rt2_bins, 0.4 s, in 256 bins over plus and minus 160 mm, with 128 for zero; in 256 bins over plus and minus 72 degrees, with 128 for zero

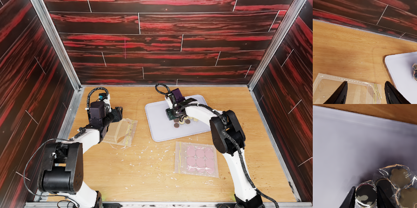R 496 -37 26, 44 20 -88, 41 -91 0, 29. L 445 260 139, 85 -21 -49, -6 -95 30, 55. Camera -126 52 899, 63 0 -78, 0 -100 0

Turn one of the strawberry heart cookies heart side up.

0 128 128 161 129 129 127 181 128 128 128 128 128 128 101
